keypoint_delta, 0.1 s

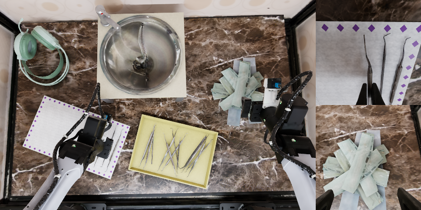R 333 771 122, -1 78 63, 100 -1 2, 94. L -220 851 -27, 1 100 9, 94 2 -33, 6. Camera 885, -2 99 13, 100 2 0

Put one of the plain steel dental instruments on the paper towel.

R500500500500500500500500500 L497516496500499500510500497
